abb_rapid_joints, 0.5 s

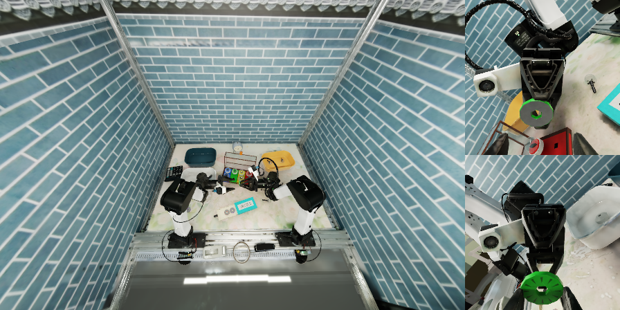R joints 26 109 35 76 -65 46, 271 -3 154, -2 100 2, 71 2 -70, 33. L joints -18 107 30 78 72 43, 269 49 153, 0 -100 0, -70 0 -71, 55. Camera -107 61 891, 63 -1 -77, -1 -100 1
T_ROB_R: MoveAbsJ [25.8,109.2,35.0,76.4,-65.3,46.5], vmax, fine, tool0;
T_ROB_R: g_MoveTo 33.3;
T_ROB_L: MoveAbsJ [-17.8,106.7,30.0,78.4,72.2,43.4], vmax, fine, tool0;
T_ROB_L: g_MoveTo 54.6;

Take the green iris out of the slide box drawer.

T_ROB_R: g_MoveTo 22.0;
T_ROB_L: MoveAbsJ [-21.9,106.7,30.8,77.8,65.6,43.4], vmax, fine, tool0;
T_ROB_L: g_MoveTo 55.5;
